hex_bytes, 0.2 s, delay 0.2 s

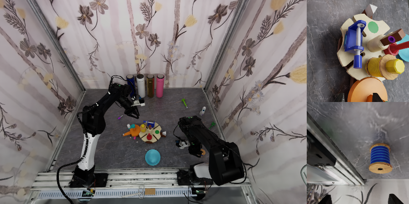R 274 776 270, 46 85 -25, 30 12 95, 61. L -106 745 499, 60 73 -33, -2 -40 -92, 31. Camera 877, 0 77 64, 100 0 0

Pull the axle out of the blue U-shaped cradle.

7F47E883A80A7F48016638157EA8387EE7F77FBAE9
